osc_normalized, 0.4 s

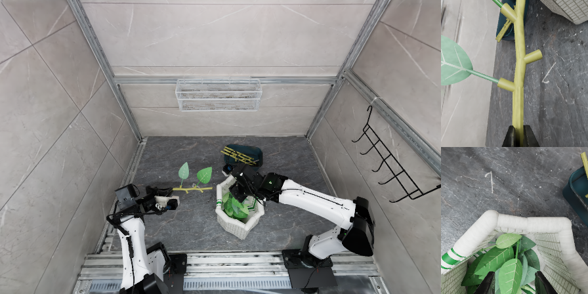R 249 -6 194, 47 36 -81, 69 -72 8, 37. L 246 276 192, 68 -57 -45, -58 -6 -81, 8. Camera -127 77 902, 65 -3 -76, -4 -100 1

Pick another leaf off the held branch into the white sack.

[0.064, 0.128, 0.260, 0.204, 0.187, 0.103, 0.18, 0.000, -0.002, -0.005, 0.008, -0.008, -0.001, 1.00]
